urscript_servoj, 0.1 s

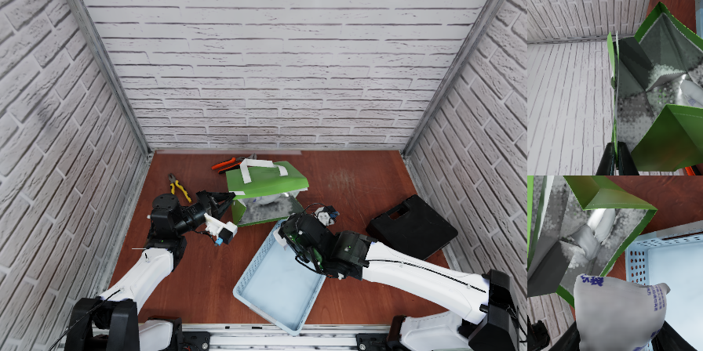R joints 60 80 65 -34 24 94, 250 -17 200, 65 31 -69, -43 -60 -67, 51. L joints -3 70 33 33 49 96, 336 153 244, 59 -80 -6, -1 7 -100, 2. Camera -103 59 886, 63 0 -78, 1 -100 1
servoj([1.0473, 1.3888, 1.1408, -0.5990, 0.4200, 1.6360]) # right
rq_move(108) # right
servoj([-0.0587, 1.2303, 0.5719, 0.5706, 0.8639, 1.6770]) # left
rq_move(249) # left

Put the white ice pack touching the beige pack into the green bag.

servoj([1.0783, 1.4346, 1.1634, -0.4219, 0.6720, 1.9407]) # right
rq_move(191) # right
rq_move(255) # left
